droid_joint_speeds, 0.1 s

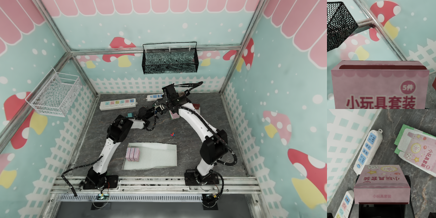R joints 28 94 91 -45 17 80, 413 -142 250, 70 2 -71, -61 -51 -61, 85. L joints -35 147 91 81 30 28, 467 -123 179, 36 -86 36, -61 -50 -62, 65. Camera -152 -93 922, 60 0 -80, -3 -100 -2

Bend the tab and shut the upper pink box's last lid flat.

[0.00, 0.00, -0.01, 0.01, 0.00, 0.00, 0.08, 0.00, -0.01, -0.01, -0.01, 0.00, 0.00, 0.35]
